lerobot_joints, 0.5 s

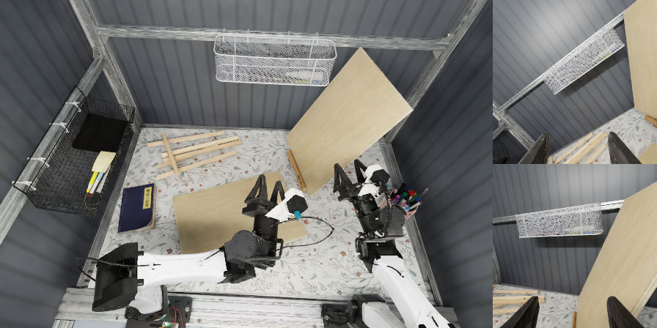R joints 3 57 28 44 -14 9, 348 -238 323, 93 31 22, 33 -94 -10, 60. L joints -75 87 59 56 -68 63, 250 -13 377, 98 -8 17, 4 -81 -59, 46. Camera -91 33 953, 57 2 -82, 5 -100 1
{"right_j1.pos": 3.3, "right_j2.pos": 57.3, "right_j3.pos": 27.5, "right_j4.pos": 44.3, "right_j5.pos": -13.8, "right_j6.pos": 8.7, "right_grip.pos": 66, "left_j1.pos": -75.1, "left_j2.pos": 86.6, "left_j3.pos": 58.7, "left_j4.pos": 55.9, "left_j5.pos": -68.3, "left_j6.pos": 62.6, "left_grip.pos": 51}

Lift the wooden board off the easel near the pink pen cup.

{"right_j1.pos": -1.7, "right_j2.pos": 61.2, "right_j3.pos": 30.3, "right_j4.pos": 43.1, "right_j5.pos": -7.5, "right_j6.pos": 22.7, "right_grip.pos": 66, "left_j1.pos": -75.1, "left_j2.pos": 86.6, "left_j3.pos": 58.7, "left_j4.pos": 55.9, "left_j5.pos": -68.3, "left_j6.pos": 62.6, "left_grip.pos": 51}
